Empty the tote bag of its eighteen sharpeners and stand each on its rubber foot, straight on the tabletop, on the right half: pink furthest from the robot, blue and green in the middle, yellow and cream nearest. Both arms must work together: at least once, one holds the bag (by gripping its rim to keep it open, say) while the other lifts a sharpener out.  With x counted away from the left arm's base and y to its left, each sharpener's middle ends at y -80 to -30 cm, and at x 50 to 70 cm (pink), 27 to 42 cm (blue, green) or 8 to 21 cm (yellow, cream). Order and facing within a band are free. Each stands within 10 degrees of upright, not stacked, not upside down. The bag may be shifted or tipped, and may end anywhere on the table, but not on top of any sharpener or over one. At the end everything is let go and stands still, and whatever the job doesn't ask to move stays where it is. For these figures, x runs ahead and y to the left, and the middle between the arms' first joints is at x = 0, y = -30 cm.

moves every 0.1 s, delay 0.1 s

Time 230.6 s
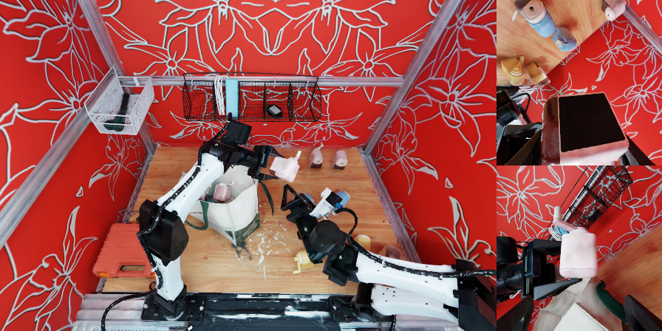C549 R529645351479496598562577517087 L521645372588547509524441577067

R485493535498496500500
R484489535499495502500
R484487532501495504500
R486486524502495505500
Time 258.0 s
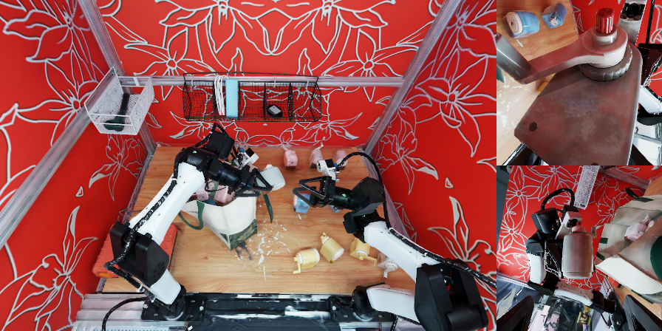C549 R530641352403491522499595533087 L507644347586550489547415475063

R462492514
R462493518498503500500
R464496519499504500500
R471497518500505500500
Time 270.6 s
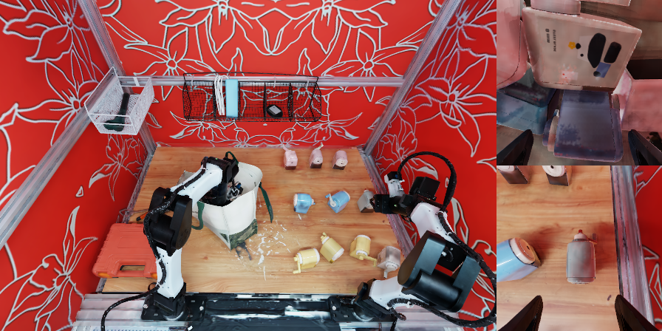C549 R621688368498578563600502500069 L464700357488598486570498428091

L497500495503499499500
L495501494
L495502494
L497499496
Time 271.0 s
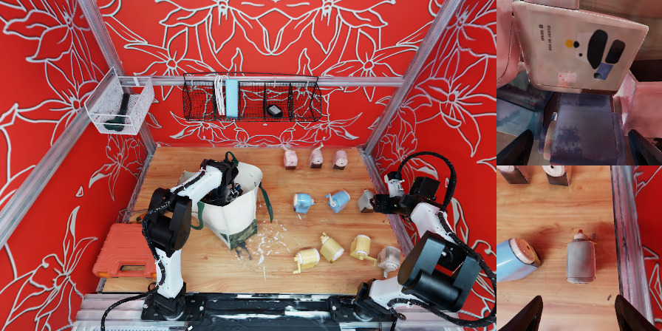C549 R621688368498578563600502500069 L463702356489599487570498428091

L497499496
L497498496
L497498495
L497498495
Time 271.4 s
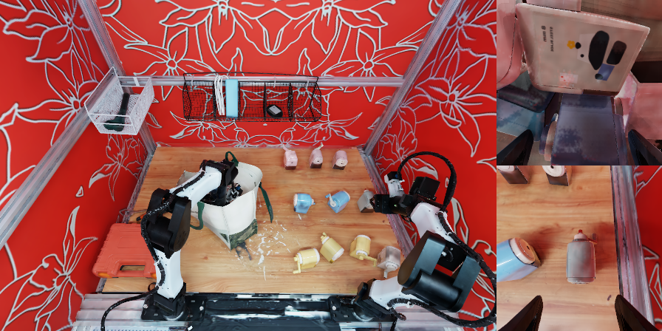C549 R621688368498578563600502500069 L463702356489599488570499428091

L497498495
L497498495
L497498496
L498498497
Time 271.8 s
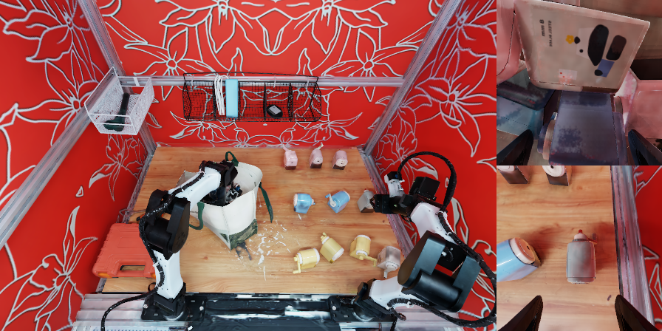C549 R621688368498578563600502500069 L463702355489599489570500428091

L499499498
hold
hold
hold
L500499499500500500460
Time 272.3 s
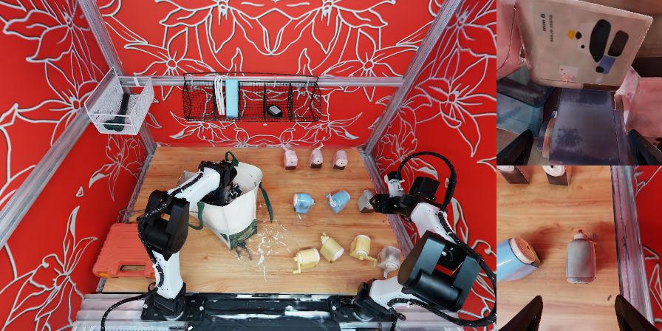C549 R621688368498578563600502500069 L462702355489599489570500429091

L500499499500501500460
L500500500500501500460
L500500500500501500460
L500500500500500500460
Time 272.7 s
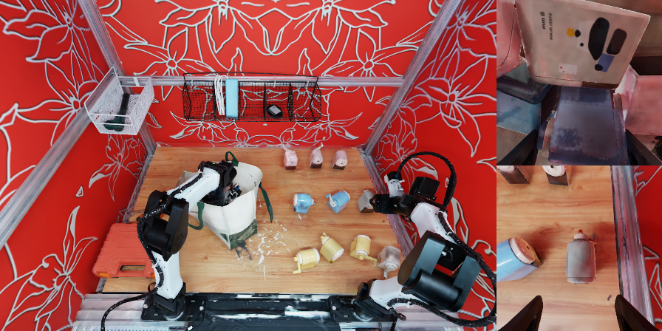C549 R621688368498578563600502500069 L462702355489599489570500429078

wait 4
L500493504
L500486508
L501475514502501499490
L502467520503501499490
L504464524507504498490
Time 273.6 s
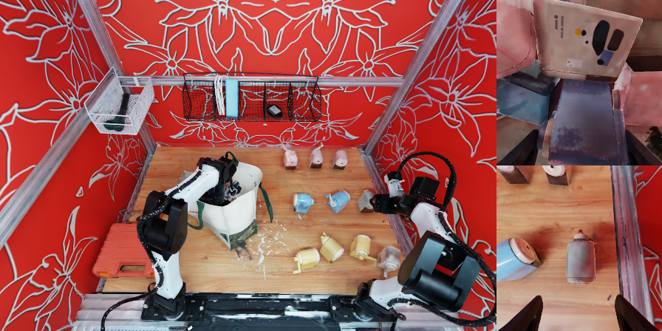C549 R621688368498578563600502500069 L462697356490599490571500429078

L506463528511507497490
L508462529514509497490
L509457531518511497490
L511450530520512497490
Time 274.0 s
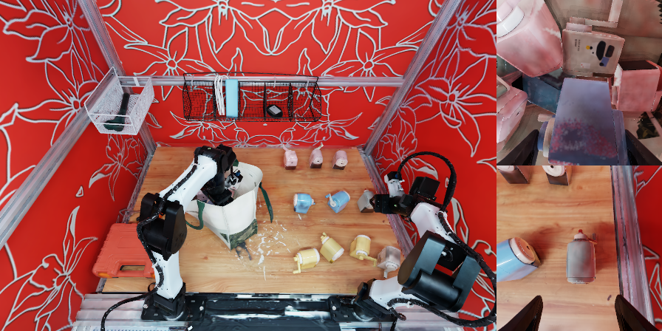C549 R621688368498578563600502500069 L464685362493600498567504426077

L512444527522513497490
L514438523523514497490
L517436517523515497490
L521435512523517497490
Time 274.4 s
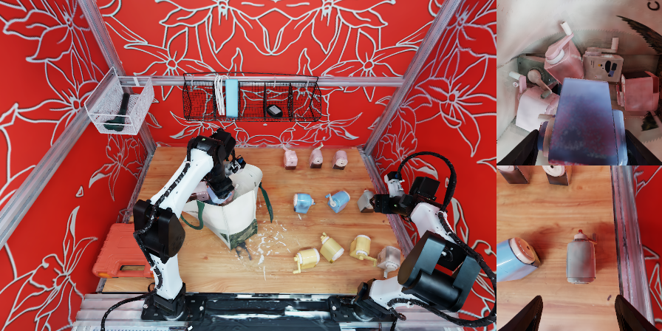C549 R621688368498578563600502500069 L467670370497598518560516421077

L523435509523517498490
L526437505523518498490
L528438502523519498490
L532442497523520498490
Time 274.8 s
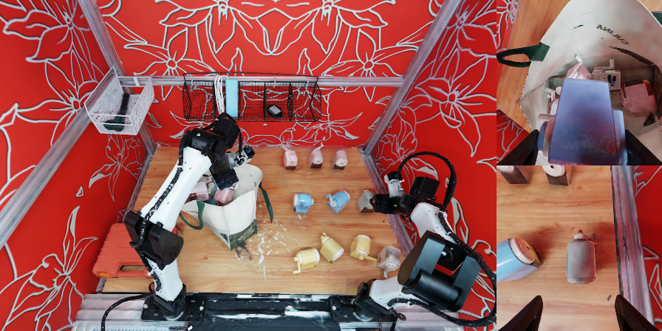C549 R621688368498578563600502500069 L474652370505593537546531417077

L535444495522521499490
L540450492521522499490
L543453492520522499490
L544464490518522500490
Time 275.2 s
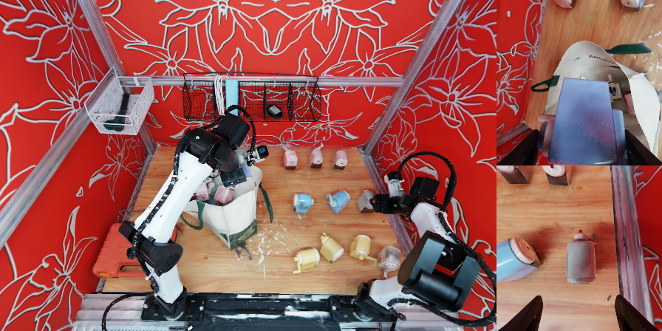C549 R621688368498578563600502500069 L485639366515586549527544414077

L545469491517521500490
L537476496514516500490
L539480498513516499490
L543484499513517500490
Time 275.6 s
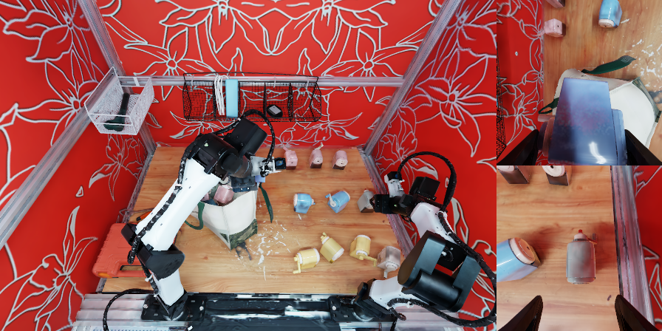C549 R621688368498578563600502500069 L496634359523583551507551414077

L542490500511515500490
L546497500510516502490
L548501502510516503490
L545501504509514502490
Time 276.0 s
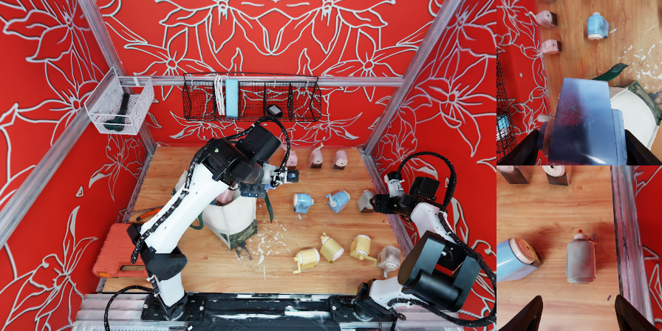C549 R621688368498578563600502500069 L505635353527582550489554417077

L546506503509515503490
L546509503509515504490
L542508504509514503490
L543516504507514505490
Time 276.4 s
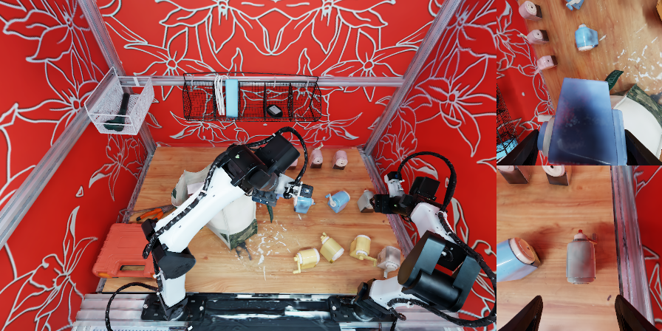C549 R621688368498578563600502500069 L515640350528584548471554421077

L543521506507514507490
L539520506506512506490
L539524506506513507490
L538524507507514507490
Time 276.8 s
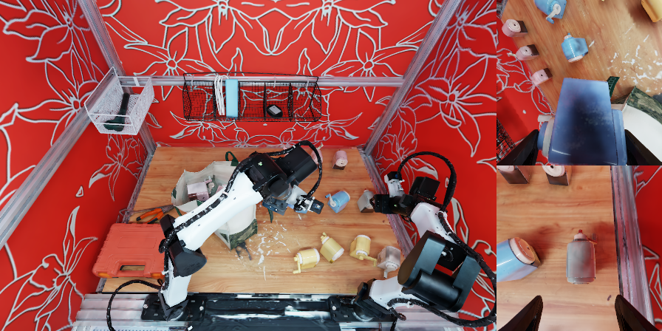C549 R621688368498578563600502500069 L523649348524587544454550426077

L534519509507512506490
L534526510506512508490
L533531511506513509490
L529526511505511508490
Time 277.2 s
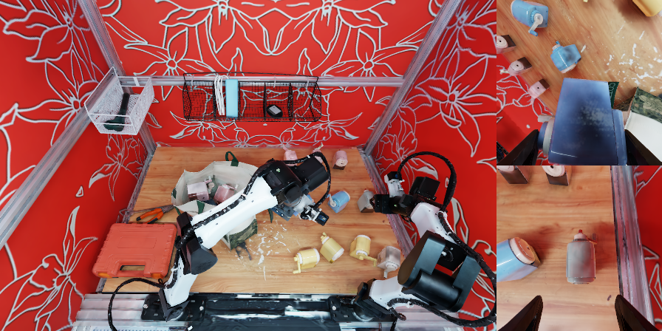C549 R621688368498578563600502500069 L529658348518589542440544433077

L526528512505512509490
L525532514505512510490
L521529513505511509490
L520533515504512510490
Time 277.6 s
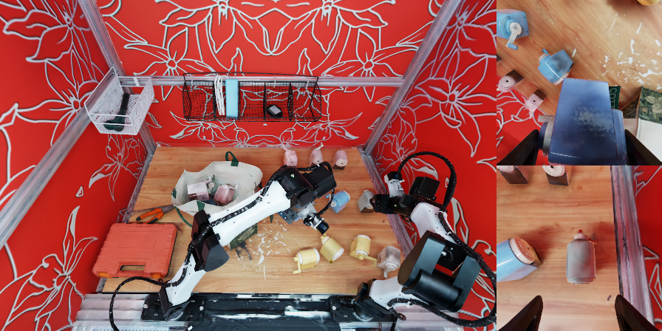C549 R621688368498578563600502500069 L532669350510591540428534440077

L519534517504512511490
L518531517504511510490
L514532519503510510490
L509529518503509509490
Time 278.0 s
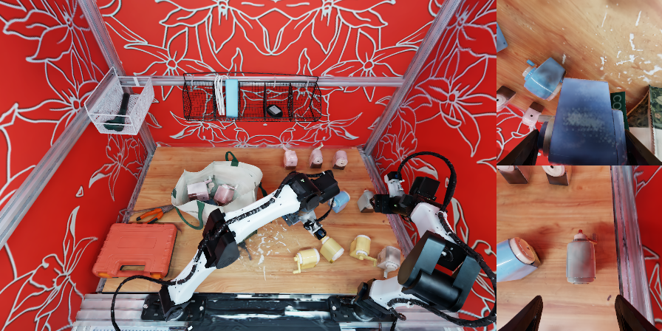C549 R621688368498578563600502500069 L535680352502592539418524448077

L508526518503509508490
L507522517503507507490
L507518517503505505490
L507516516503504504490
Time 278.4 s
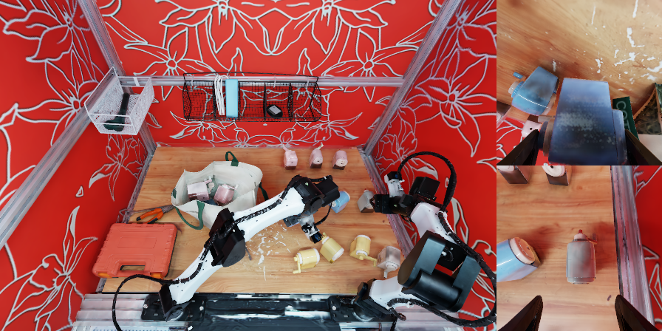C549 R621688368498578563600502500069 L535688354496592538412515455077

L506513514503504503490
L505512513502503503490
L505512513502503502490
L505513513502503503490
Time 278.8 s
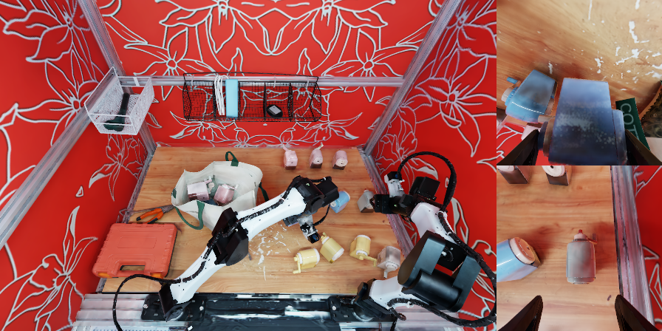C549 R621688368498578563600502500069 L535691356494592538410511458077

L504514512502503503490
L504515512502502503490
L504512510502502502490
L505509510
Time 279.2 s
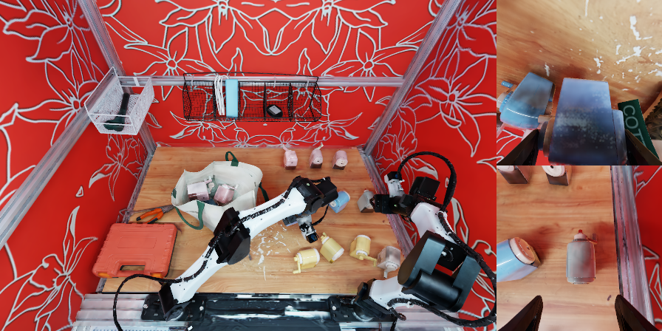C549 R621688368498578563600502500069 L534693357492592538409508460077

L505507509
L506507508
L506507508
L506507508
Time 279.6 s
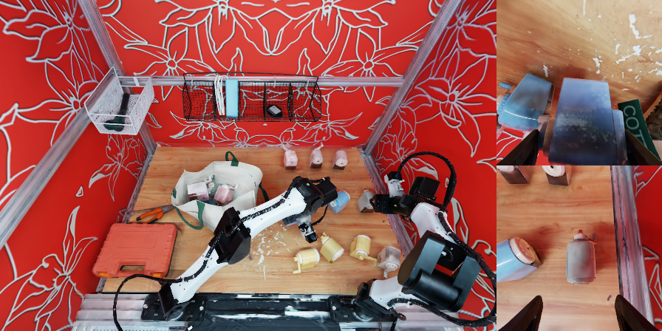C549 R621688368498578563600502500069 L534694358491592538408507461077

L505506508
L504503506
L503499505
L502497503
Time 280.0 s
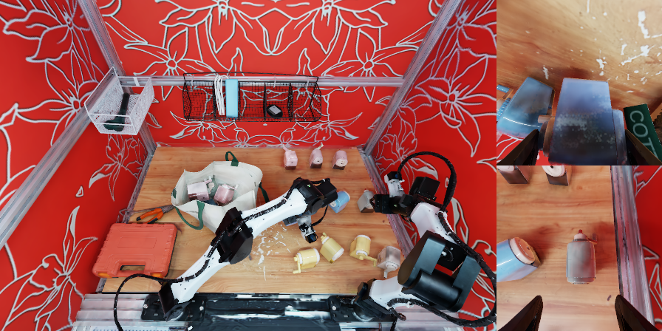C549 R621688368498578563600502500069 L535696359491592539408507461077

L502498501
hold
hold
hold
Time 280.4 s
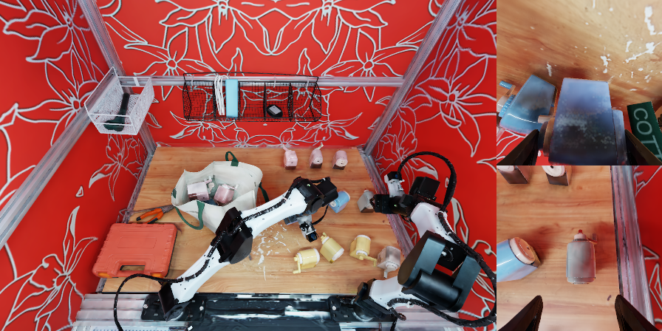C549 R621688368498578563600502500069 L536695360492591540408509461077

L500503499501500501490
L500507499502500502490
L500512499504500503490
L499517498505500504490
L498518498505500505490
L501514497506500504490
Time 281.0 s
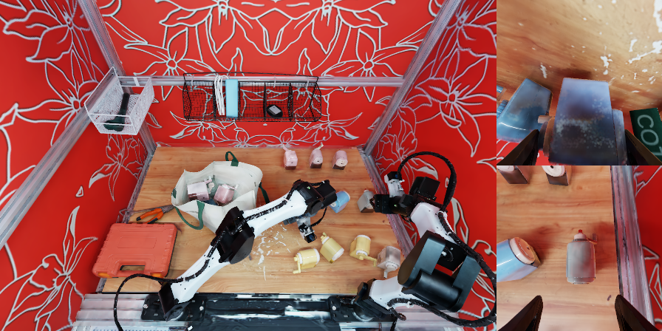C549 R621688368498578563600502500069 L535699361488590543408506461077

L504510496506500502490
L502512496506500502490
L501511496504500502490
L500508497503499501490
